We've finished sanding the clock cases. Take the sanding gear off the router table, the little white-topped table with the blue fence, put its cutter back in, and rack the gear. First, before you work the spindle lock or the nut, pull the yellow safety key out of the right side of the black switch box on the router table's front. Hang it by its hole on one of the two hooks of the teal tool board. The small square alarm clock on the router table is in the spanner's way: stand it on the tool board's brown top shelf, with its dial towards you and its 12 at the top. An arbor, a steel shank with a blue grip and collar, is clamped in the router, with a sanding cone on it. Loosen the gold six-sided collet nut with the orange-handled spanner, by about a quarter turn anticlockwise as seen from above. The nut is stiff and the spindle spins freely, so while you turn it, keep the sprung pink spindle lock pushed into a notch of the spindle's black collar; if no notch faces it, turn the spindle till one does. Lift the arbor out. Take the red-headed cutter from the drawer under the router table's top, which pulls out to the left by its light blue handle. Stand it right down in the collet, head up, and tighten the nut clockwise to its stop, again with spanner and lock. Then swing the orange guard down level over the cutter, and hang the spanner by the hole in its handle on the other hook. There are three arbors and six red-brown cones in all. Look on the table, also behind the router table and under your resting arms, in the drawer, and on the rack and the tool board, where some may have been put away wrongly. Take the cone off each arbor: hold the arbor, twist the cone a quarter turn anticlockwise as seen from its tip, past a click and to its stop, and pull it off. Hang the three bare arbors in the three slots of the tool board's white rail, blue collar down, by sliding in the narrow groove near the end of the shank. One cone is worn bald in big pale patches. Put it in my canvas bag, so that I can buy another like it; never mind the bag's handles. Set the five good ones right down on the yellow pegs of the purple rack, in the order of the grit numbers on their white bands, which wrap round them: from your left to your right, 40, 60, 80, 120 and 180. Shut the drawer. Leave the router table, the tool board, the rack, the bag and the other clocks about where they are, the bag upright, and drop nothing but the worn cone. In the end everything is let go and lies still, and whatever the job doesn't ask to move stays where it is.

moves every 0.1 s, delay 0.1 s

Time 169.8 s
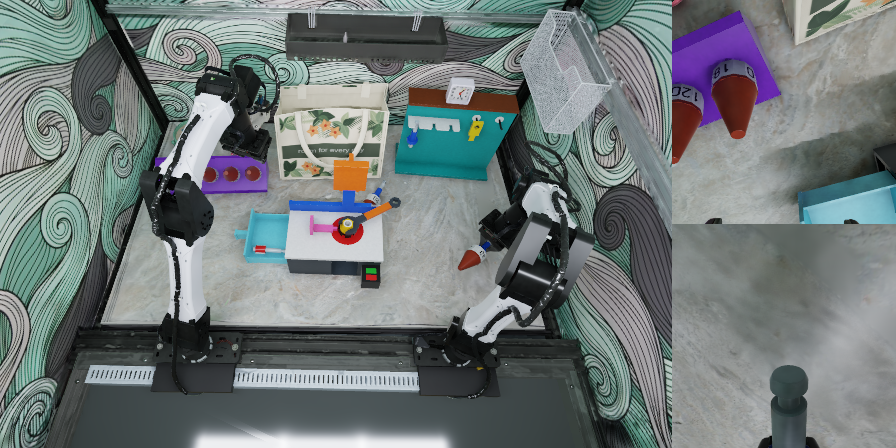C560 R597714361485599505561514422015 L452684407506598520592502461058

R438430534527514522490 L538439462522551501505
R438430537528512525490 L538438465526552502500
R437429537526508528490 L538438465530552503500
R435427535525505530490 L539436466533552503500
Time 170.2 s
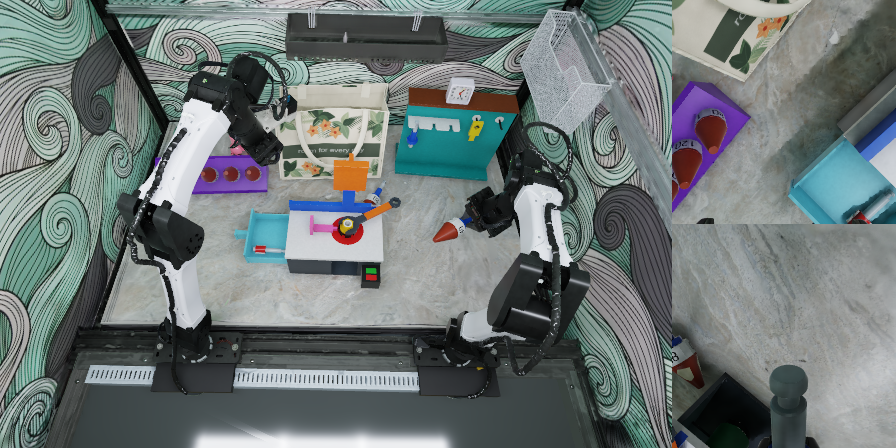C560 R579694369470590531547542423015 L464665395519592533562515423063

R434423535524501531490 L540434467537552503506
R434421533523498532490 L541433469539552503506
R434422533519495533490 L542430469543550503500
R434424532516492534490 L543427469547549502500
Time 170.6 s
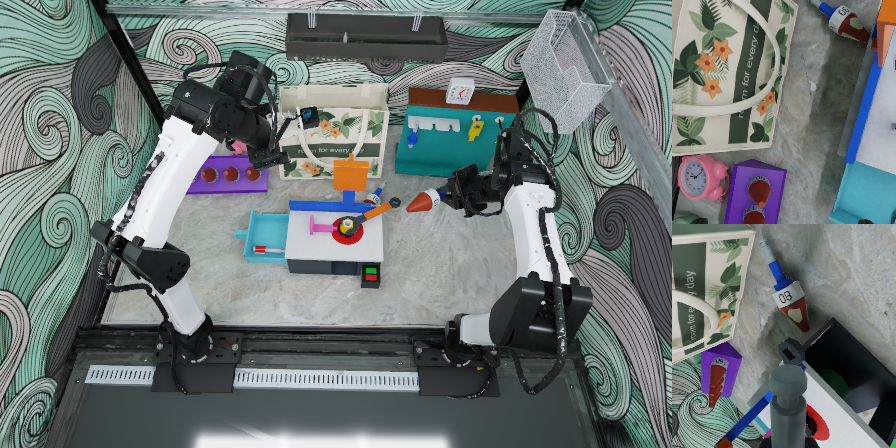C560 R560677377448573545531565431015 L477647383537580547515544412069

R435424530515488533490 L544427472549546502500
R435426528514486531490 L544429475549544501500
R436428524513484528490 L543448485543537503500
R436427522514483526490 L542464493537531504500
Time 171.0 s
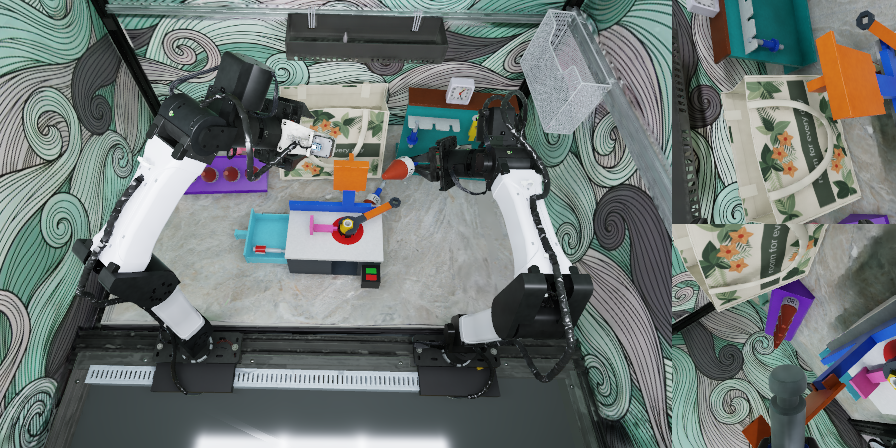C560 R541659385427551545516577439015 L490630374558562553475575439069

R442432519513483523490 L533475498528522503500
R447438516513484520490 L526482501521516502500
R460450511511488515490 L518488504514510500500
R470460507510490511490 L512489504510506498500
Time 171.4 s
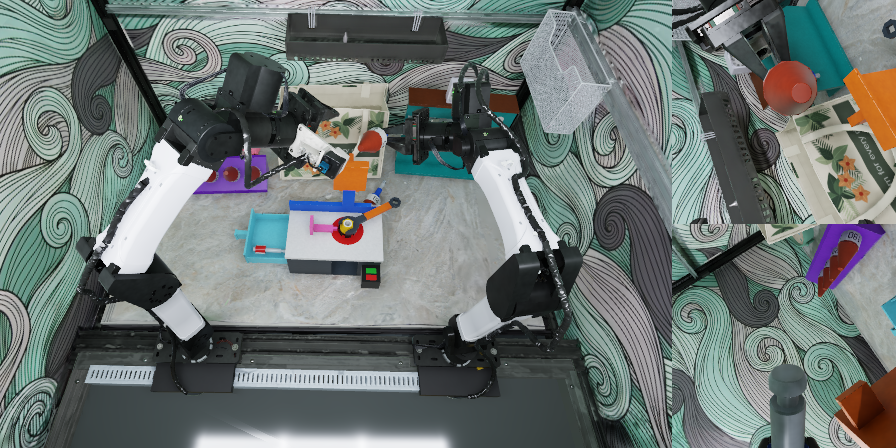C560 R523646391413534536509582444015 L499625372566554552458584466069

R482469502509494508490 L508487502507504496500
R489474500508495506490 L507488501505503496500
R493478498508496505490 L506490500504502496500
R494480498508496504490 L506490500503502496500
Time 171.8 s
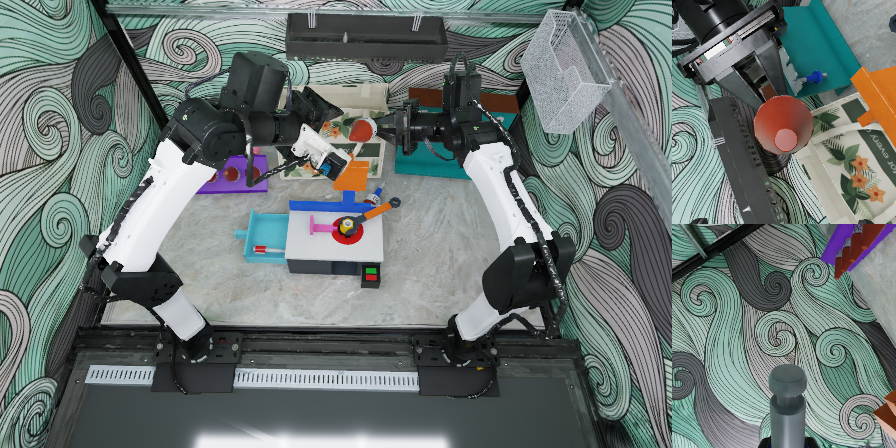C560 R519642393410529533507583445015 L500625373567553553456585471069

R494480498509496504490 L505491500503501496500
R494480498509496503490 L503494500502501497500
R495482499508497503490 L501497500
R496486499507498502490
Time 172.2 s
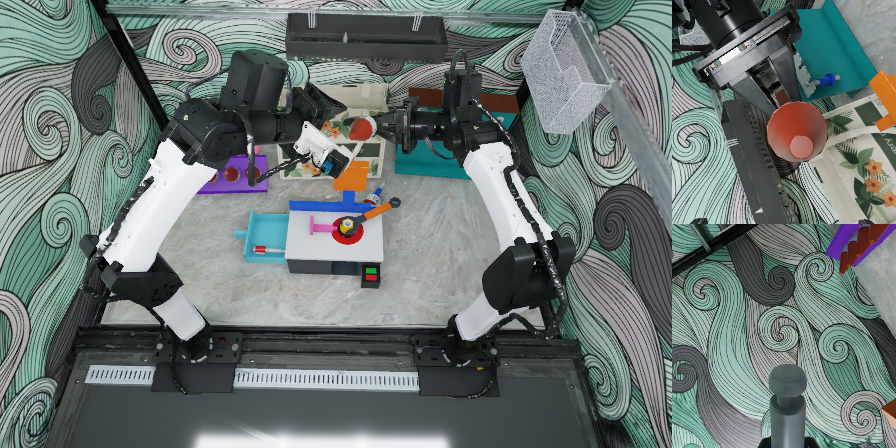C560 R518640393409526532506585447015 L502623374569549553458587474069

R499493500504499501490 L498499499
R500497499 L497498498
L497498498
L497498498
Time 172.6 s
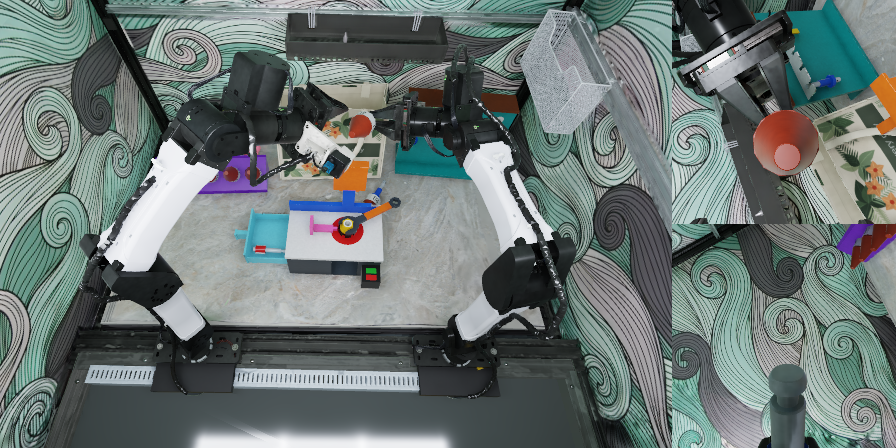C560 R517637393408523531505587451015 L502623374569549553458587474069

L498498499
hold
hold
hold
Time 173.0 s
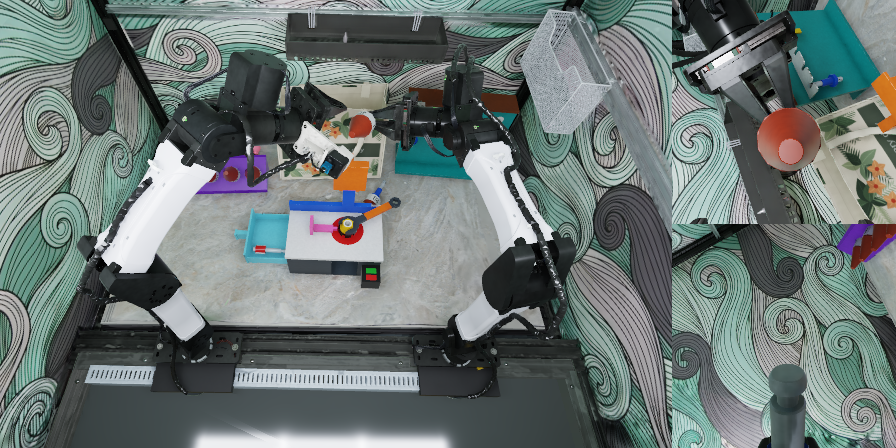C560 R517637393408523531505587451015 L502622373570548553459588475069

L508507509500496500500
L516512518500493499500
L522517522500494500500
L525521525499494500500
L525521524499496501500
L523520520
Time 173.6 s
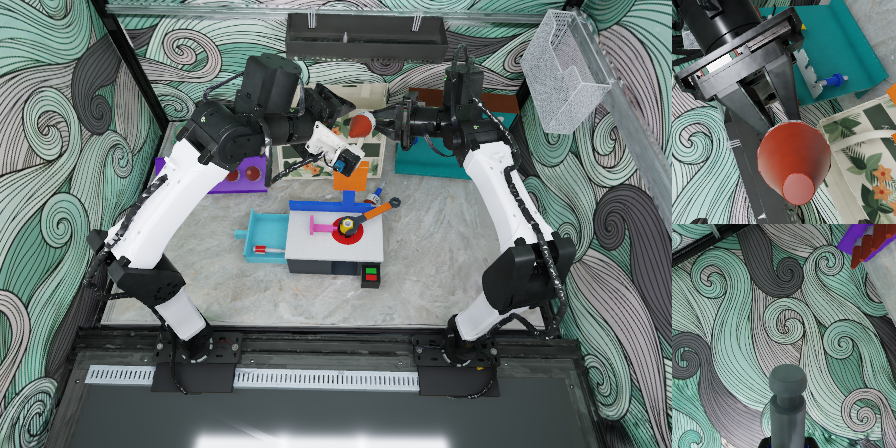C560 R517637393408523531505587451015 L507625377568547555460588474069

L522515517500499500500
L521512516
L521515516500500500500
L521519515499501501500
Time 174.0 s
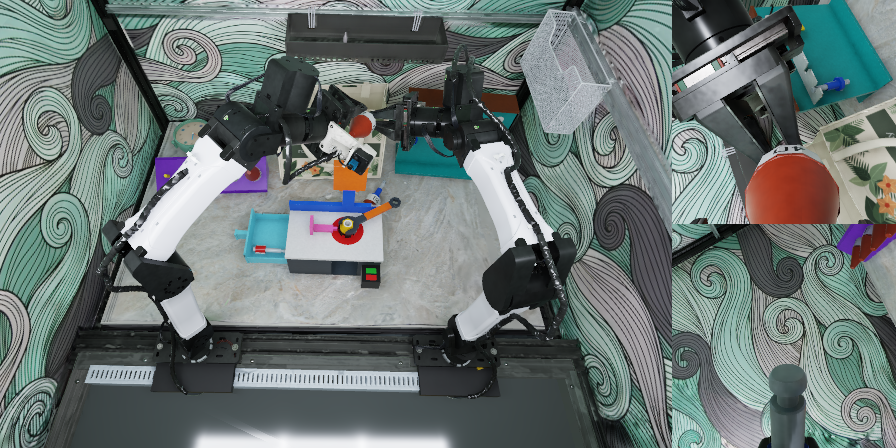C560 R517637392408523531505587451015 L512629381568548555459588474069

L516515511
L511511508
L508507505
L508507504
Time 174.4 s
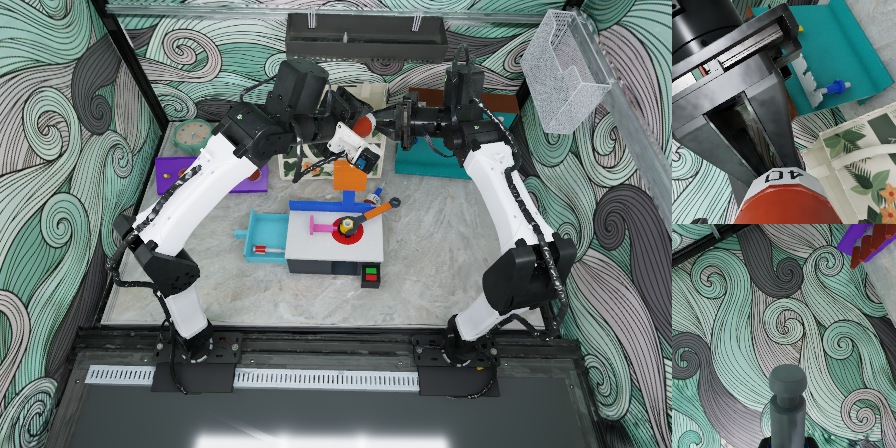C560 R517637392408524532506587451015 L515631383568548555459588474069

L507508504
L507508504
L506507503
L505505502
L502502500
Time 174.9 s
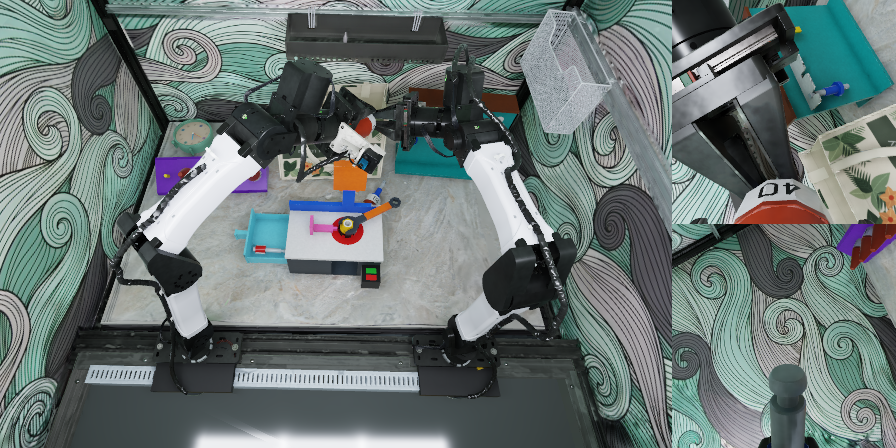C560 R517637392408524532506587451015 L516633384568549555459587474069

L501499500
L500498500
hold
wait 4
L499499500500500500460
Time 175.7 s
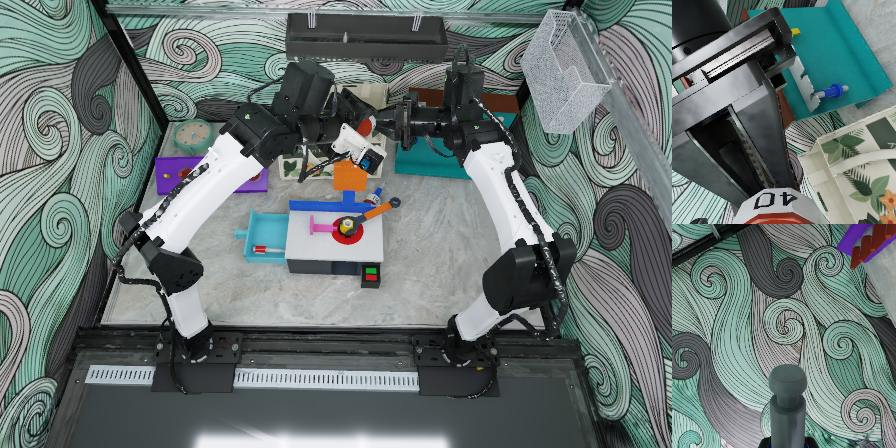C560 R517637392408524532506587451015 L516634384568549554458587474069

L499499500500500500460
L499499500500499500460
L499500500500499500460
L499500500500499500460
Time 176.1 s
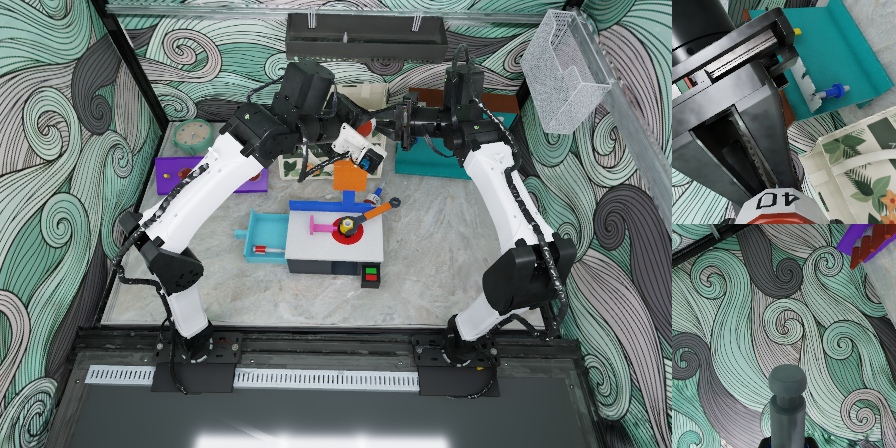C560 R517637392408524532506587451015 L517634384568549554459587474044

L499500500500499500460
hold
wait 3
R501501502 L498493498496496490490
R502503503499502500490 L497485497493492479490
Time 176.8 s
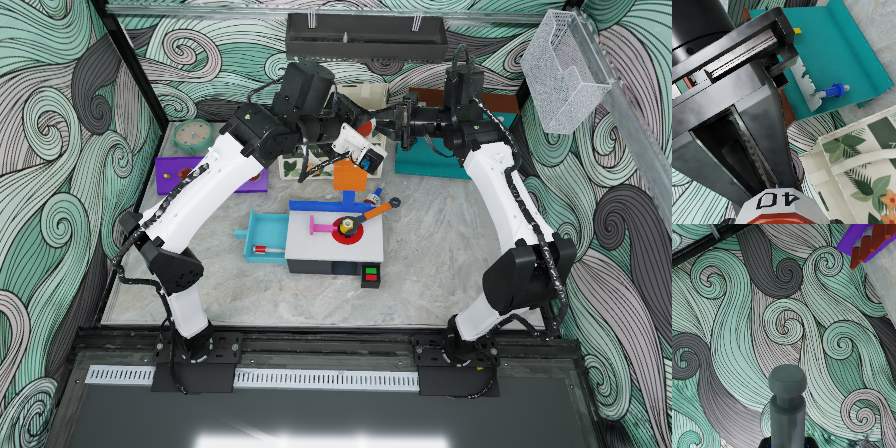C560 R517637392408524532506587451015 L517634384568549555459587474044

R503503504 L496484497487486467490
R503503505500503499490 L495480498484483459490
R504501507500504499490 L495478498481480454490
R506502508500504499490 L495478499480479452490
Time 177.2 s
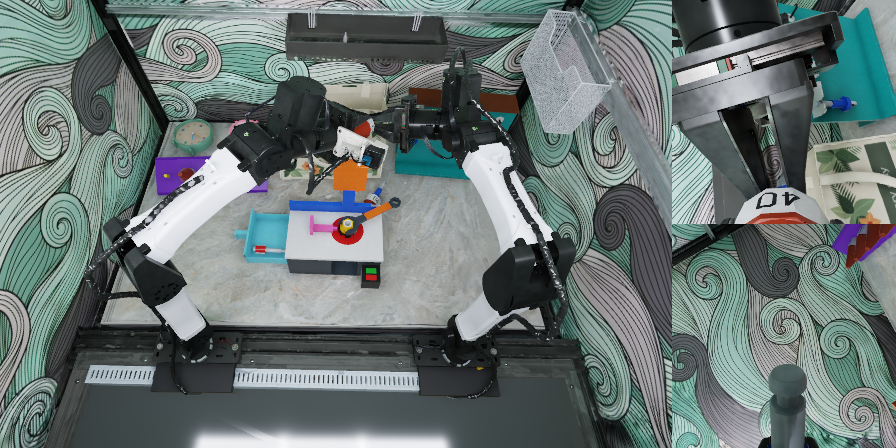C560 R517638392408524531506586450015 L516635384571537559487590460044

R507502509500505499490 L494479500479479451490
R508504510500505499490 L493479500479479450490
R508504510499506498490 L492480500479479450490
R509504511499506498490 L492480499480479451490
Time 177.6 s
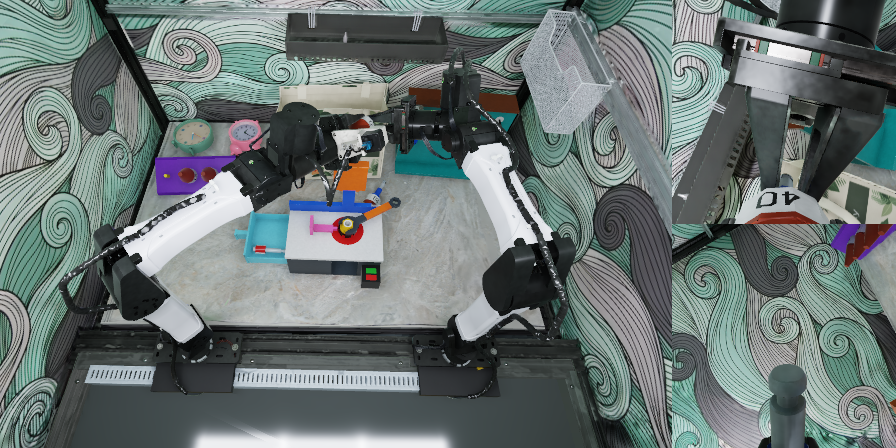C560 R517639392408525530507586450015 L516635384569520570533577445044

R509504511500506498490 L495487501481481456490
R510504512499506498490 L498494502483482461490
R510505513499507498490 L498494502486486468490
R511507513499507498490 L498494501489488474490
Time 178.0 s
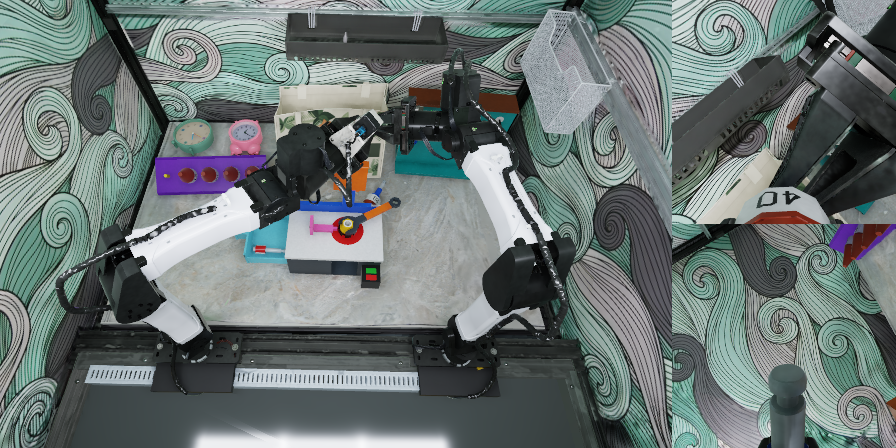C560 R517639392408525530507586449015 L516635384559509580568548445044

R511507514499508498490 L498494501491490477490
R511509514498508498490 L498494500493491478490
R511509514498508498490 L497486500494491477490
R510508514498507498490 L496479500495491476490
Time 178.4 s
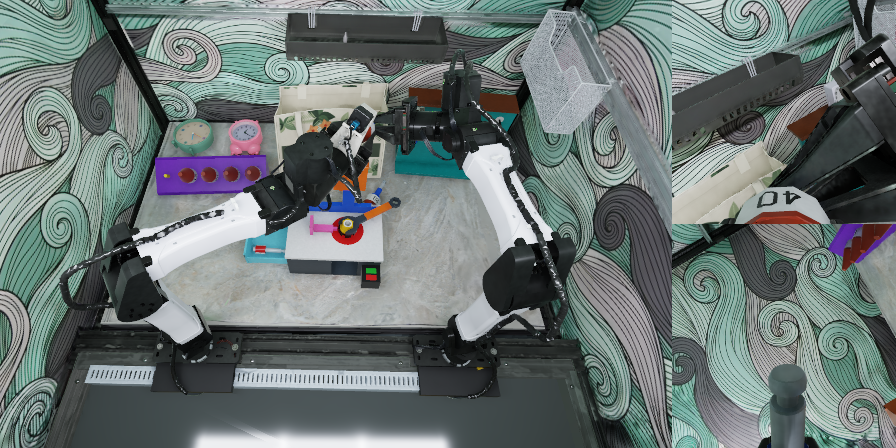C560 R518640393409526532506586449015 L516635384552505585581528449044

R506507510498505498490 L496481502495491477490
R504506508498503499490 L496483503494491477490
R503507507498503499490 L496483503494491477490
R503507507498503499490 L496482502494491477490
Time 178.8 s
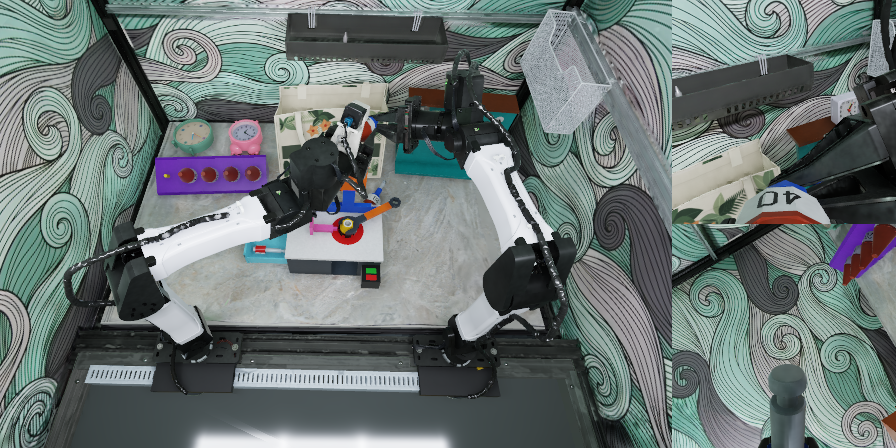C560 R520641395411527536505586448015 L516635383546503589588510454044

R503507507498503499490 L496485502494490479490
R504508507498503499490 L496488502494490480490
R499501504499500500490 L496488501495492482490
R494493500501497501490 L497489501495493484490
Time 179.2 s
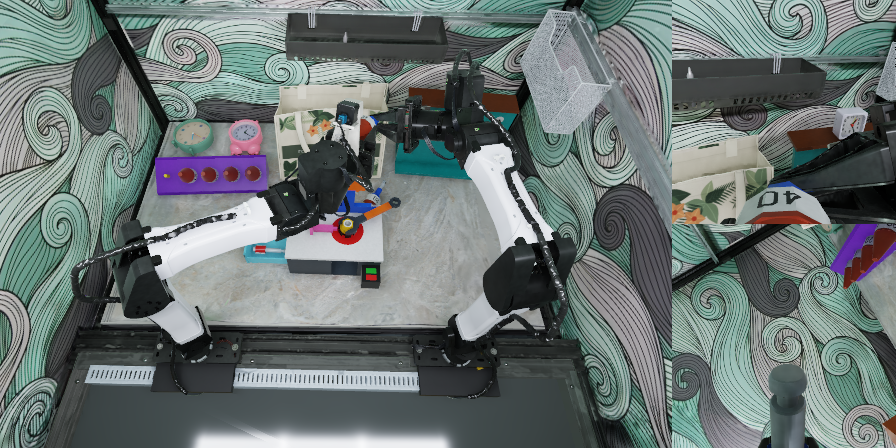C560 R520641395411527537505586449015 L516634383539502592592492462044

R494492500502497501490 L496489503497494487490
R496492501 L497489503499496490490
R496495501 L497492503500497494490
R496495501 L498494503501498496490
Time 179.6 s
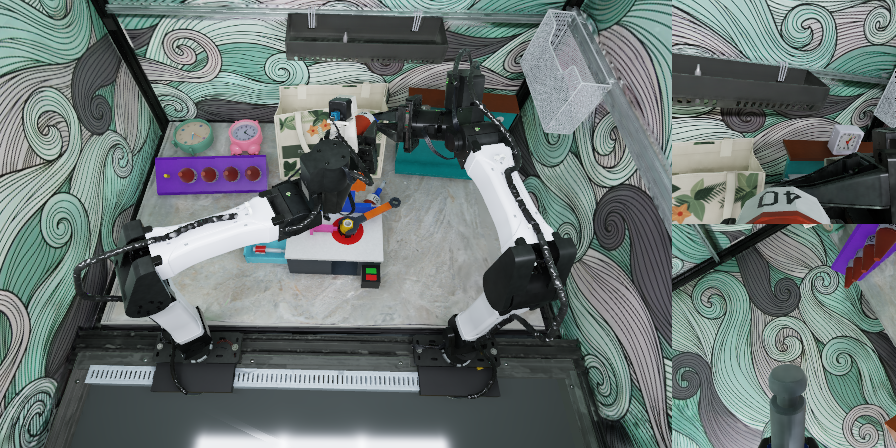C560 R520640395411527537505586449015 L516631383535501594592480466044

R496495501 L499494503501498497490
R497497501 L499494502501498498490
R498501502 L499495502
R499504502 L500495502
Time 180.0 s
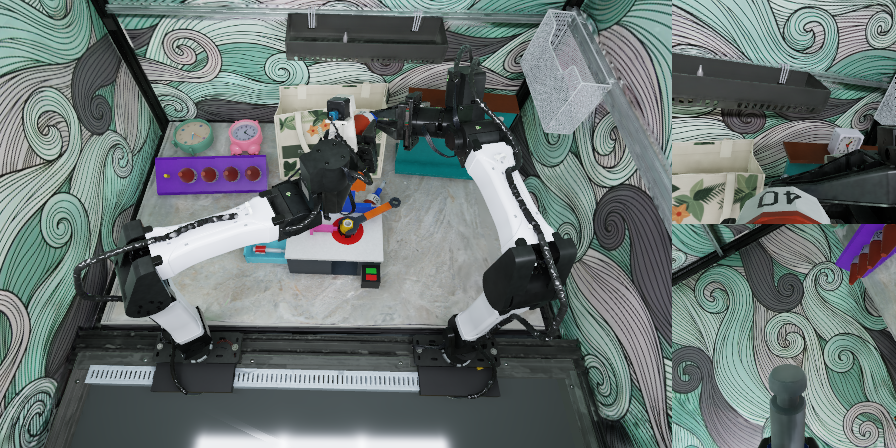C560 R519638395410526536505587451015 L515631383534500594592478467044

R499503502 L500496502
L500497501
L500498501
hold
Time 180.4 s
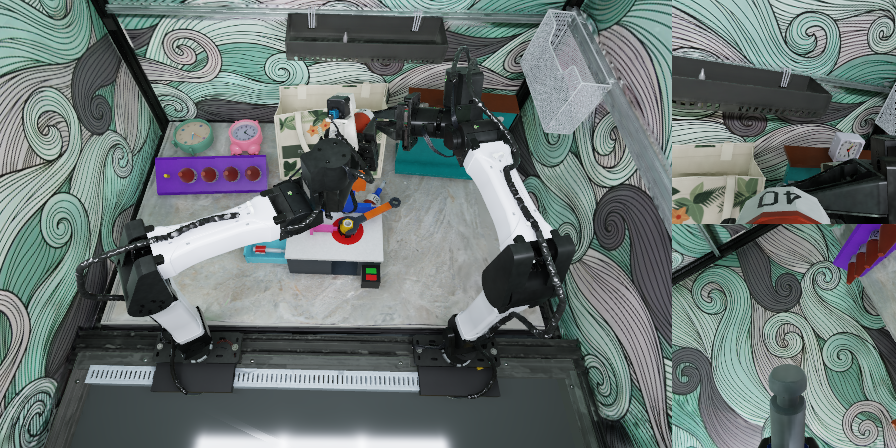C560 R519640395410526535505586450015 L516630383533499594592477468044

hold
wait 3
R506506506498504499490 L495491497501500498490
R512513511496508497490 L490481494503500495490
R514518513495509497490 L489479493503500494490
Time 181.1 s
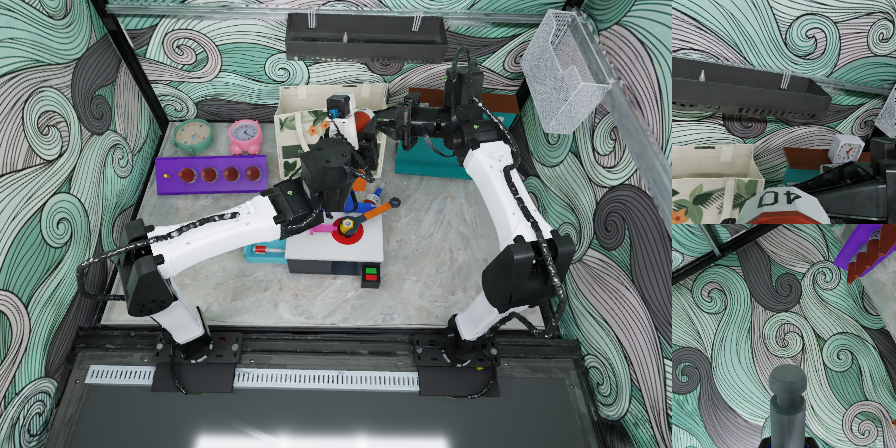C560 R519639395410526536505586450015 L516629383533499594592477468044

R514523513493509497490 L489477492503500494490
R514524512492508497490 L488478492503500494490
R512525512492507497490 L488477491503500494490
R510516510495505498490 L489488491501500498490
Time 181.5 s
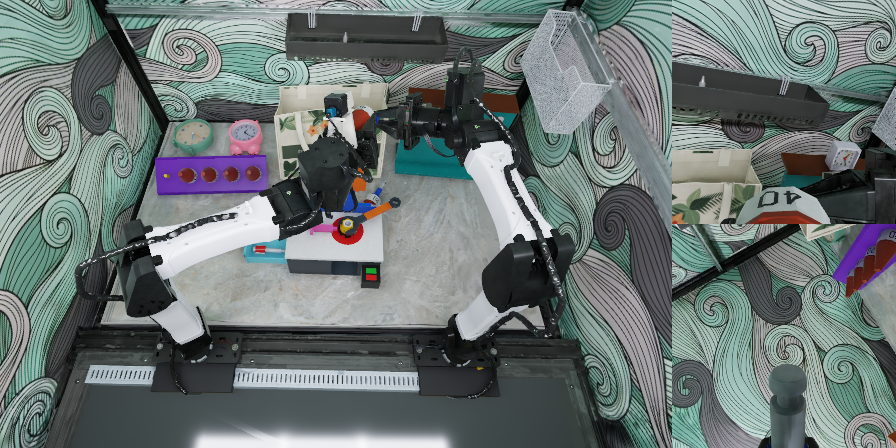C560 R521641398413528540505586449015 L515627383532497595591475468044

R508507509499503499490 L490499491499501502490
R508504507500501500490 L490500490
R507502507501500500490 L490501490499501503490
R502501505 L495500493500501501490
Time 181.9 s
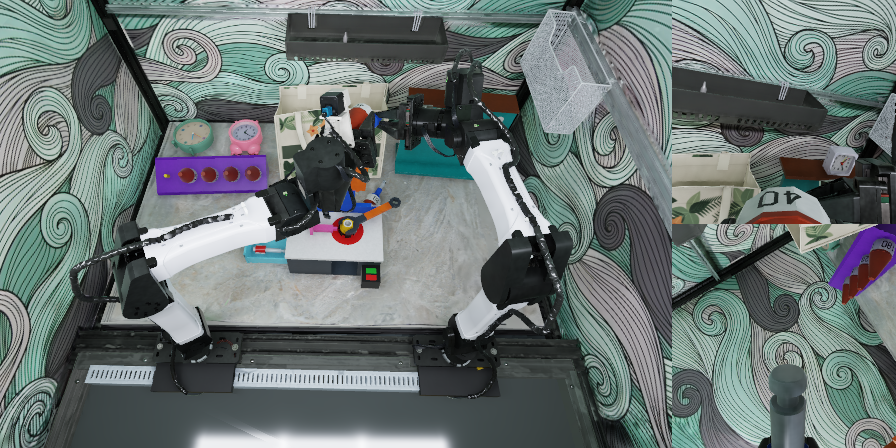C560 R522643400413530540505585447015 L514625381533495594591474467044

R498499502500499501490 L500499496500500500490
R498499500 L500500498
L500500498
hold
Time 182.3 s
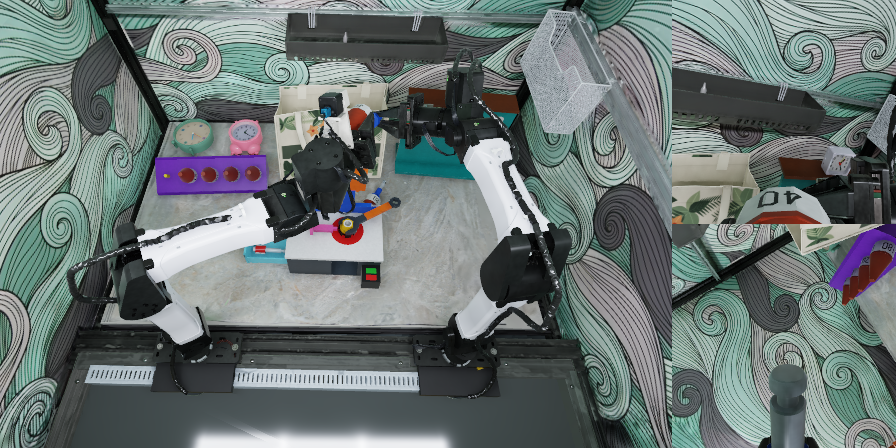C560 R522644400413530540505585448015 L514625381533495594591474467044

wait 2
R506501501505501499490 L487506502501501503490
R512502501511501497490 L473511505502501506490
R517510503517501494490 L452524511502499509490
R521515504522500492490 L435527516502497509490
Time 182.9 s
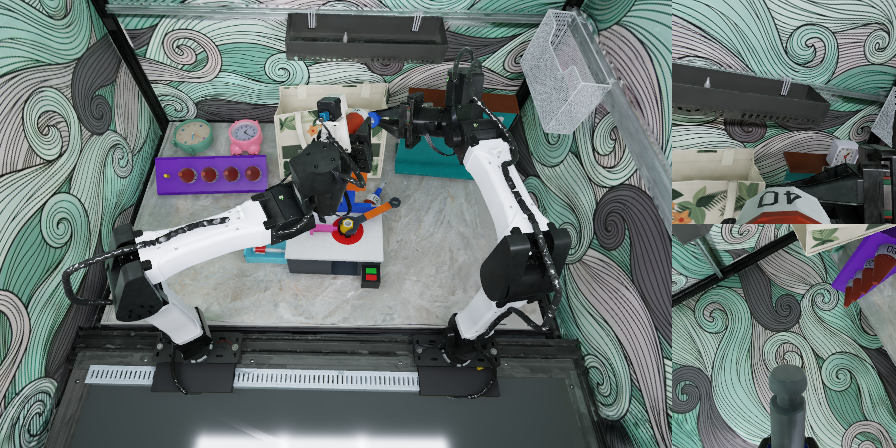C560 R523644401413528541506587451015 L511629381533497595592477468044

R525517506529500490490 L428528517503495507490
R527517508535500487490 L429530516503495507490
R530520509539501484490 L432533515503494507490
R531520510542501482490 L433535515502494507490
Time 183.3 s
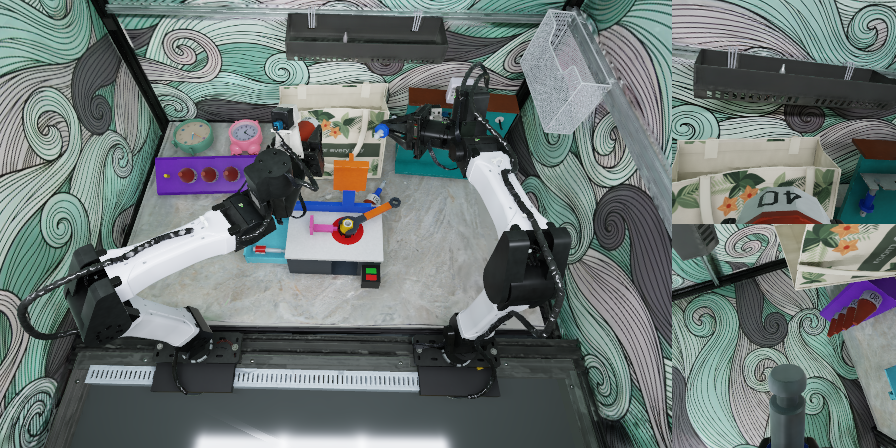C560 R530654404416527547513595470015 L486640387523500597596485477044

R533526514541503480490 L433535514502493507490
R534532518540504478490 L433534513503493506490
R534530517539505477490 L433533511502492506490
R535531517538506476490 L434533511502491507490
